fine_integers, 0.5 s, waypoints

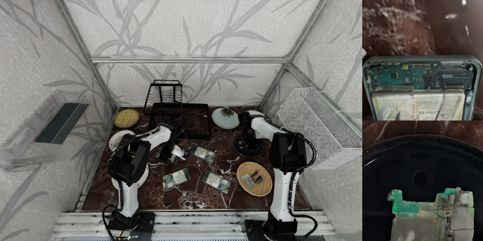R 436 -338 24, 2 -45 -89, -100 -9 2, 95. L 328 167 22, -1 1 -100, -95 31 1, 95. Camera -42 80 795, 64 4 -77, 6 -100 0
43601,-33770,2354,20510,-18633,4653,9480,32816,16744,2217,18430,-25387,-166,9480

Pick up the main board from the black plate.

43328,-34489,1808,20641,-18779,4609,8002,32725,16874,894,18450,-25425,-239,8530
